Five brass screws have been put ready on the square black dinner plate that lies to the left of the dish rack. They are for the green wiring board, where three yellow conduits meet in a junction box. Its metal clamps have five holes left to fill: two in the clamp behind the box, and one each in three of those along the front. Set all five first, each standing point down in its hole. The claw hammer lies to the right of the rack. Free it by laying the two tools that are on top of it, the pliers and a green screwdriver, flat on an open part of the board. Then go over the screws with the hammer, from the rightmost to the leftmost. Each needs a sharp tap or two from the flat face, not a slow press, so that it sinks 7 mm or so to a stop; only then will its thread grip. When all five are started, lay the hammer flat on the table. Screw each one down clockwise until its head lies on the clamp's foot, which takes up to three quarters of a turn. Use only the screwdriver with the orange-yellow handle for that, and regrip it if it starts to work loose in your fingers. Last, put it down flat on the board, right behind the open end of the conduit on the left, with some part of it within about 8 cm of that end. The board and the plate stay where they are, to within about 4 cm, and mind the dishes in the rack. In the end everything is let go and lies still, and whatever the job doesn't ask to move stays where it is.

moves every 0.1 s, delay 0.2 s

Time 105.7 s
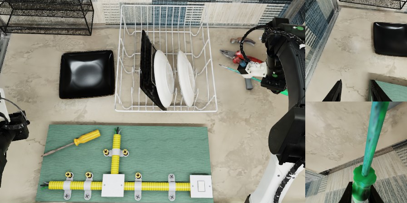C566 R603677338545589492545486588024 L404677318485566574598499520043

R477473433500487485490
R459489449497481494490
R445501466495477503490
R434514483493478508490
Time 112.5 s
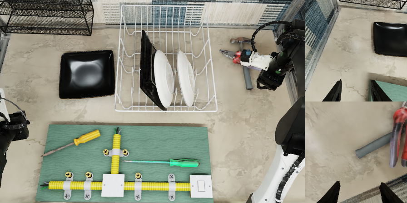C566 R602698367494599516549489587064 L404677318485566574598499520043

R501486546518502511500
R495477531515500508500
R492472520512499506500
R493471519512499505500
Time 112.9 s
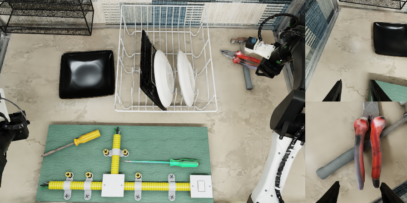C566 R606704379487596524553486584064 L404677318485566574598499520043

R494474519512499504500
R494478516510499504500
R496480515510499503500
R498482513508500501500
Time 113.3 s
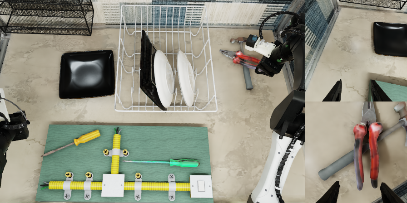C566 R604702380484595527553485583064 L404677318485566574598499520043

R499488508505500501500
R500490504504500500500
R500494502
R500498499
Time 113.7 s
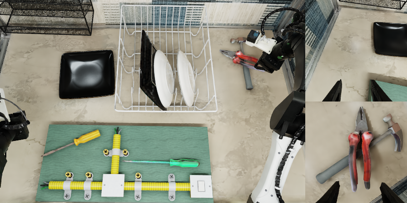C566 R604698384482592534553481582064 L404677318485566574598499520043

R501495498
R501492499
R501491499
R501493499
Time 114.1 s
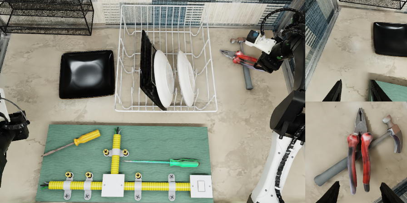C566 R603699384481592533553481582064 L404677318485566574598499520043

R501497499
R501502499
R501505499
R501505499
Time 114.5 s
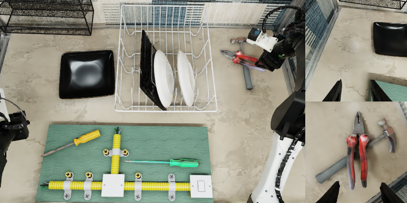C566 R603697384482592535553479582064 L404677318485566574598499520043

R501505499
R499514503498501499500
R497522506
R496530509
R495536510497501499500
R496536510497501499500
R494539509
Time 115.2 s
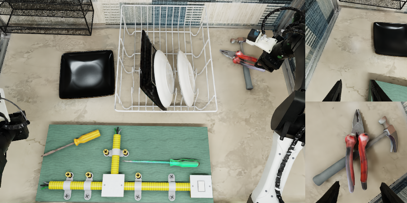C566 R604699385483592536555479581064 L404677318485566574598499520043

R493540507497500500500
R493540506
R494533505
R495525505
